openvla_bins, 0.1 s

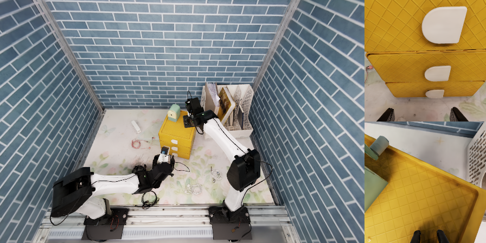R 44 -4 856, -16 2 99, 97 -15 17, 17. L -82 192 823, 22 -43 88, 96 24 -12, 55. Camera 891, 2 -64 -77

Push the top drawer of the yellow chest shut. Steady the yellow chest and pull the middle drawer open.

128 128 128 128 128 128 43 128 129 129 128 128 128 158
